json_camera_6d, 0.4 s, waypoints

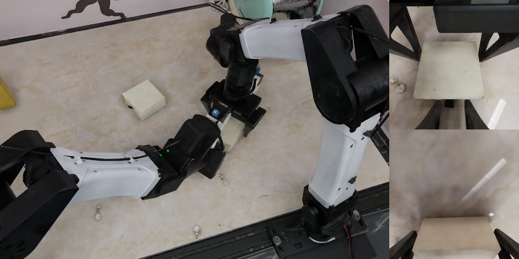R 84 -19 806, -8 63 77, 81 49 -32, 94. L 44 37 767, 43 -17 89, 81 50 -30, 31. Camera 700, 0 -53 -85
{"right": {"position": [0.084, -0.019, 0.806], "rotation": [0.576, -0.604, 0.551, 0.814, 0.487, -0.316], "gripper": 0.094}, "left": {"position": [0.044, 0.037, 0.767], "rotation": [0.388, -0.851, -0.354, 0.814, 0.497, -0.300], "gripper": 0.031}}

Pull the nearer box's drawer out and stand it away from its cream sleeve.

{"right": {"position": [0.084, -0.018, 0.807], "rotation": [0.565, -0.608, 0.557, 0.821, 0.482, -0.307], "gripper": 0.074}, "left": {"position": [0.044, 0.037, 0.767], "rotation": [0.383, -0.854, -0.352, 0.820, 0.490, -0.296], "gripper": 0.005}}
